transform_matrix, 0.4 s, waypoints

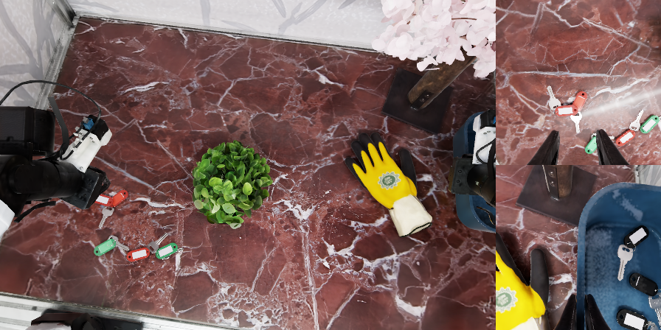R 418 -383 125, 55 -11 -83, 2 -99 15, 5. L 286 324 129, 26 -8 -96, -29 -96 0, 34. Camera 158 15 766, 30 4 -95, 14 -99 1
right matrix: 0.834 0.024 0.551 0.418 0.103 -0.988 -0.113 -0.383 0.541 0.152 -0.827 0.125; gripper: 0.005
left matrix: 0.920 -0.293 0.261 0.286 -0.281 -0.956 -0.082 0.324 0.273 0.002 -0.962 0.129; gripper: 0.034

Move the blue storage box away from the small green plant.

right matrix: 0.834 0.011 0.552 0.436 0.098 -0.987 -0.128 -0.393 0.543 0.161 -0.824 0.116; gripper: 0.000
left matrix: 0.920 -0.294 0.260 0.286 -0.282 -0.956 -0.082 0.324 0.273 0.002 -0.962 0.129
